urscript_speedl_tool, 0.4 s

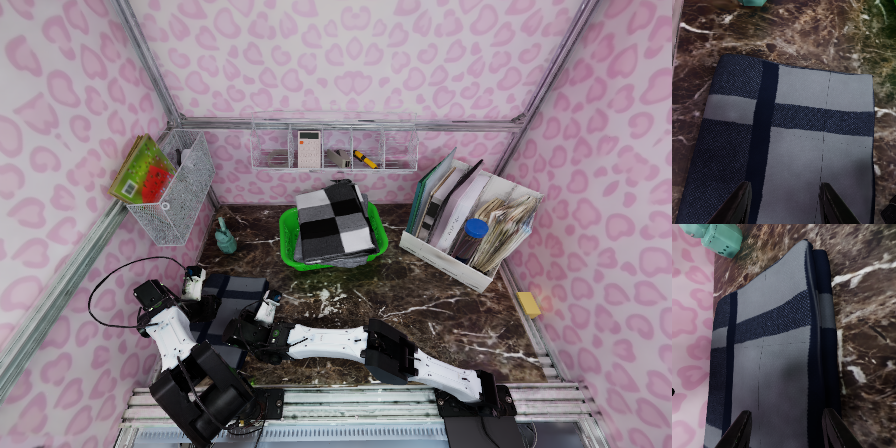R -259 819 332, -46 60 65, 73 67 -10, 45. L -372 775 359, 10 79 61, 99 -13 0, 45. Camera 882, 0 76 65, 100 1 0

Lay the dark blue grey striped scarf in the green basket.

speedl(in_tool([-0.002, 0.000, -0.001, 0.00, 0.00, -0.01]), a=5) # right
rq_move(126) # right
speedl(in_tool([-0.001, 0.000, 0.001, 0.00, 0.00, 0.00]), a=5) # left
rq_move(129) # left
